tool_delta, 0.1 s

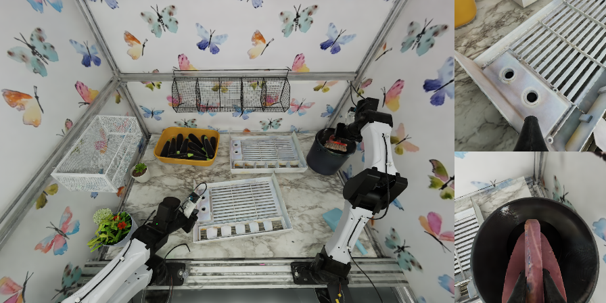R 531 579 563, 18 85 50, 94 0 -34, 17. L -135 731 266, 46 69 56, 78 0 -63, 0. Camera 802, 0 77 63, 100 0 0

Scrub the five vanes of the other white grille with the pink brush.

R516498439500515500483 L490500501500496499500
